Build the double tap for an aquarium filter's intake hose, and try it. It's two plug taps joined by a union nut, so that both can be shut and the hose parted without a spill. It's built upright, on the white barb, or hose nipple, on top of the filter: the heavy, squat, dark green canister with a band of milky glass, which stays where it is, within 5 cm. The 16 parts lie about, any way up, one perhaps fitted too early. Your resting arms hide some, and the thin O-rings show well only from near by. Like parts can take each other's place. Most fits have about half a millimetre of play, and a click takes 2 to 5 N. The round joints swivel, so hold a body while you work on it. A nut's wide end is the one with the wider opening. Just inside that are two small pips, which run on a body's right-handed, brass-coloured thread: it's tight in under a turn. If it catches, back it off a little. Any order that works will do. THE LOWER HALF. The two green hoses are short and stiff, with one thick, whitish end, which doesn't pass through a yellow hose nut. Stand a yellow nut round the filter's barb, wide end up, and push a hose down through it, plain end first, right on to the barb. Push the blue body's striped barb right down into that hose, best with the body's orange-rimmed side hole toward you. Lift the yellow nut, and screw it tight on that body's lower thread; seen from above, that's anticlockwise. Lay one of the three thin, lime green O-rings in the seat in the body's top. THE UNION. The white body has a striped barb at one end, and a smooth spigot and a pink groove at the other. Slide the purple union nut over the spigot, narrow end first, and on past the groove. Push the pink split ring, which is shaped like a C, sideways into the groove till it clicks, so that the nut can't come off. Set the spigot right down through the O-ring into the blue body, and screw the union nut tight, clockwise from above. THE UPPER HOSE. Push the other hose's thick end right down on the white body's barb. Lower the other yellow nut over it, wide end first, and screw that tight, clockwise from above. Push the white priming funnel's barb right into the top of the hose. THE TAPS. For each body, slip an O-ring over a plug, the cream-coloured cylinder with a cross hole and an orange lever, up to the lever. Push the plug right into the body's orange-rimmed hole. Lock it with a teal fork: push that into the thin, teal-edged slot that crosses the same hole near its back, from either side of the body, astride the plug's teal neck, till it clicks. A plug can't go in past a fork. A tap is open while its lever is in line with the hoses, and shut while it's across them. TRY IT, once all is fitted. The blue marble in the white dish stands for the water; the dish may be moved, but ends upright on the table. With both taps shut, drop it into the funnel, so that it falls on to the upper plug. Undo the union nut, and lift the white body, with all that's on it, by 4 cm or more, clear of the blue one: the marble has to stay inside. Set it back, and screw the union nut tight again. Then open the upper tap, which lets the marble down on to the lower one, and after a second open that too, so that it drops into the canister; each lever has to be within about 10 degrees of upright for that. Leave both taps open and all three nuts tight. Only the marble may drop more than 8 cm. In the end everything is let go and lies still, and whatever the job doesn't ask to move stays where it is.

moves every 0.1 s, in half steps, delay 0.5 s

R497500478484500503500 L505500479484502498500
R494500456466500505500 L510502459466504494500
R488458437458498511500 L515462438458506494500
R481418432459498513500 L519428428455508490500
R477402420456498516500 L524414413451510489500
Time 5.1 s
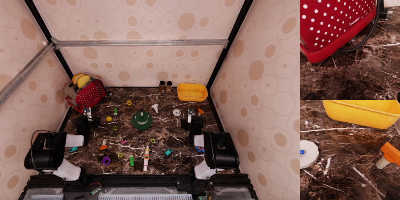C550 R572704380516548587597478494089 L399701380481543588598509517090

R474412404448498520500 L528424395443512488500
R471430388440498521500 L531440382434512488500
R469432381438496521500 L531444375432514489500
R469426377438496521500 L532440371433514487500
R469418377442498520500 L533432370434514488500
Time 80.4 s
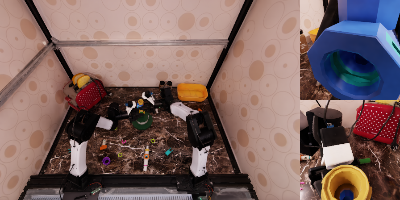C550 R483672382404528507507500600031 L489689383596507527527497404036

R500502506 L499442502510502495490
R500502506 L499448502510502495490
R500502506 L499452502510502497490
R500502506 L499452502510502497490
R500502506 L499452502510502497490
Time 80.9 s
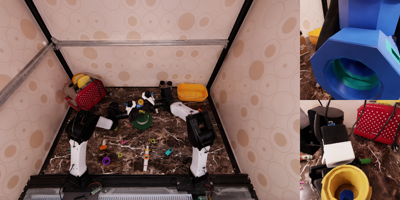C550 R483672382404528506506499600031 L489688383596507526526498404036

R500502506 L499456502510502497490
R500502506 L499470502508500496490
R500502506 L499482502
R500502506 L499488502
R500502506 L499490504
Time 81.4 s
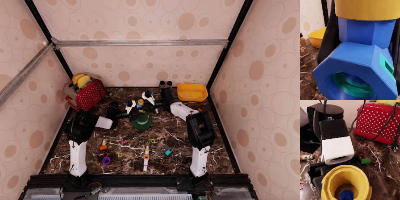C550 R483672382404528506506499600031 L489685383597506526526499403036

R500502506 L499490502
R500502506 L499490502
R500502506 L499490502
R500502506 L499490502
R500502506 L500490500
R500502506 L500490500
R500502506 L500490500
R500502506 L500492500
R500502506 L499492502
R498498512498510499490 L499482508506492496490
R494494517498516499490 L499472515507482492490
R495494520500526500490 L498476516506474494490
R499492521500532500490 L495480515506466496490
R498496512501530498490 L497490509501470498490
R499500504498524499490 L497502503498478499490
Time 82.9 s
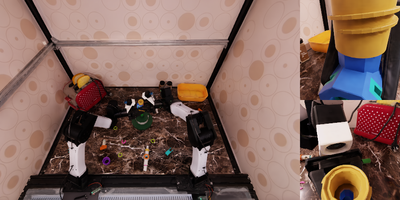C550 R483672382404528506506499600031 L489682383597505525525501403036

R499500504498516499490 L499488504505486498490
R499498504496510499490 L499472504510490495490
R500496513496518499490 L495472513510482495490
R501492522498528499490 L491472520508472494490
R503492522500538500490 L489472519508464494490
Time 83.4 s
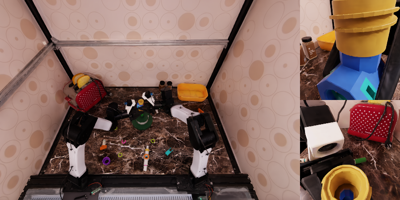C550 R484672382405527516516500599031 L489682383593504536536500407036

R505492523499542502490 L486470521508456494490
R505492521501544503490 L487474519506456494490
R504492518499542502490 L488476517506456494490
R501496509500534500490 L492490510503466497490
R497498501500524500490 L496502501500476500490
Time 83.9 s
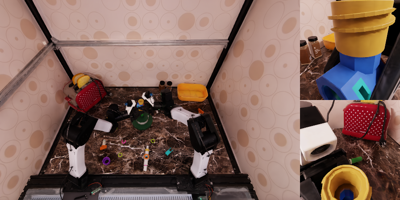C550 R484672383407527523524500597031 L489682384591504542542500409036

R498498499500514500490 L496510501503484499490
R498498499498508499490 L497516501508490496490
L497534501505494498490
L497550501505496498490
L497570501499496502490
